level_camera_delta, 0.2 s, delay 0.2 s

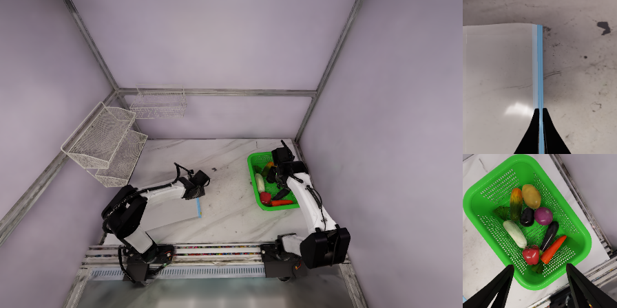R 250 703 403, 20 91 35, 88 -1 -48, 77. L -182 861 414, -7 91 40, 97 -3 26, 3. Camera 911, 1 78 63, 100 -2 0

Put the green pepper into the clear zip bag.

R500500500500500500501 L499501500501500501497
